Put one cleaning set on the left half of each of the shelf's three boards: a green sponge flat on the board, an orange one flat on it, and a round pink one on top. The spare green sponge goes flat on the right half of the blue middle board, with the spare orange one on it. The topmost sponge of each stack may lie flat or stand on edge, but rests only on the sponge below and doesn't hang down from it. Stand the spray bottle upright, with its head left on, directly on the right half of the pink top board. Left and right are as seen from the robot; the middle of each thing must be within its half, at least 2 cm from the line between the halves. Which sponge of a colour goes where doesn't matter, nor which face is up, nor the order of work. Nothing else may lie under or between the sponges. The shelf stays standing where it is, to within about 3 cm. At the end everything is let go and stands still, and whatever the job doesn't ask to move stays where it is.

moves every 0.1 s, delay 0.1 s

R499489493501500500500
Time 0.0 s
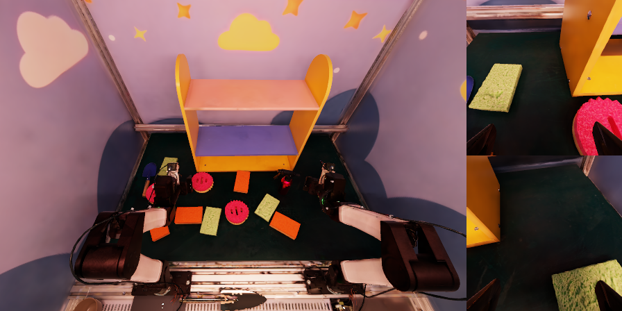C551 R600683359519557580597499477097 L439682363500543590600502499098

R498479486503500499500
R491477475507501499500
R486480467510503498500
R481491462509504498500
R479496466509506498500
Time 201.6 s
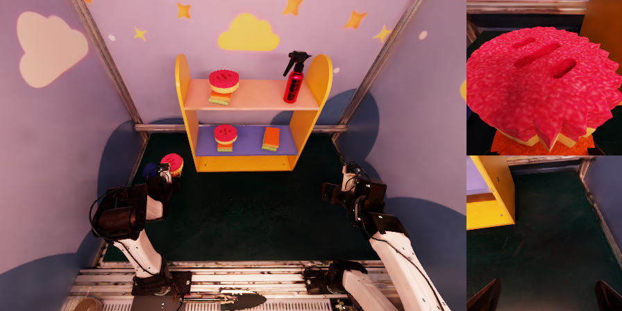C551 R601659337511562577599500486097 L428690370500538592600500500057

L512490470499494500490
L512494470498494499490
L512496472498493499490
L513496473498493499490
L516498475498493500490
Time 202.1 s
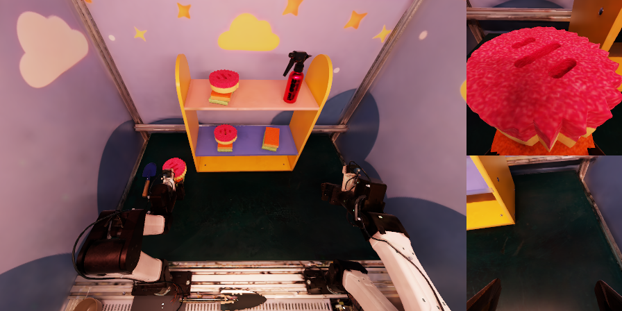C551 R601659337511562577599500486097 L435684358497537593600500503057

L517499476497493500490
L523501479497493500490
L526503481497493500490
L520506485497493501490
L519510489498492501490
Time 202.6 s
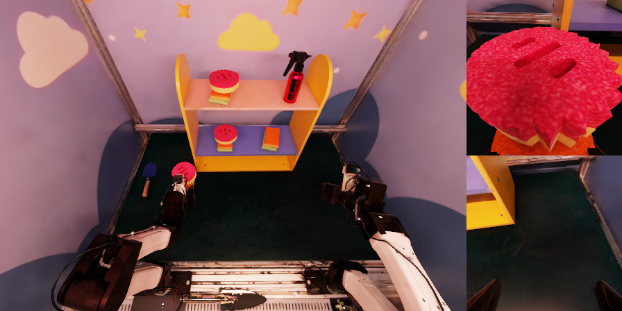C551 R601659337511562577599500486097 L451680349498536593600499502057

L521510492499493501490
L526510495500494501490
L530508500502495501490
L531504506505495500490
L532499511508495498490
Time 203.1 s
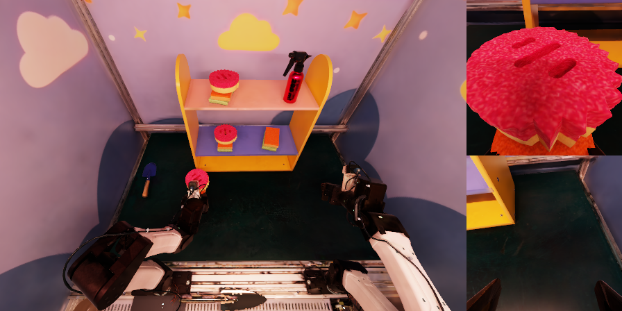C551 R601659337511562577599500486097 L463686345497540592600502502057

L533499513509496497490
L530500514509496497490
L523499513508496497490
L517499514507496497490
L513500515506497498490
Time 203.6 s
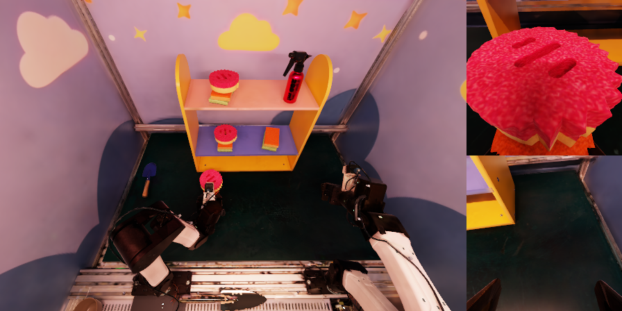C551 R601659337511562577599500486097 L477690347499536593600502501057

L513502515505497498490
L512504513504498499490
L509502510503498499490
L505501510503498500490
L503501511
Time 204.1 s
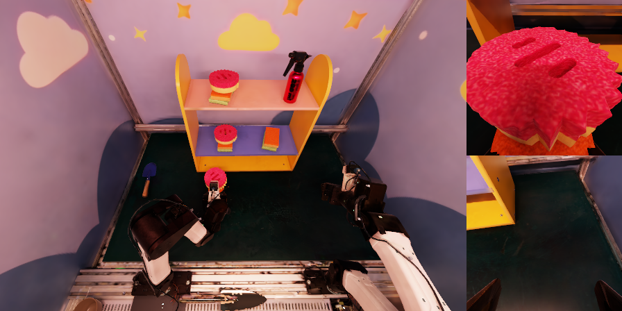C551 R601659337511562577599500486097 L481691351499532595600500501057

L502503512
L501504513
L501504513
L500504511
L499504509
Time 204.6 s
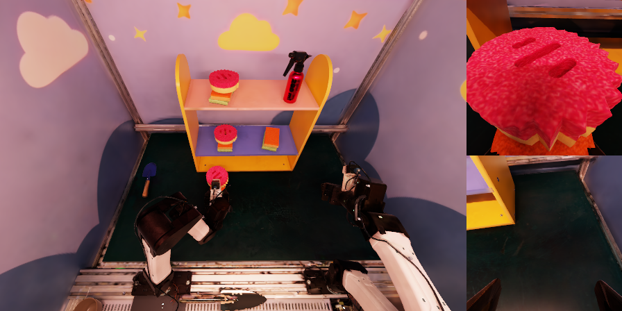C551 R601659337511562577599500486097 L483691353499531595600499502057

L499504506
L500504506
L500503506
L499503506
L499503504
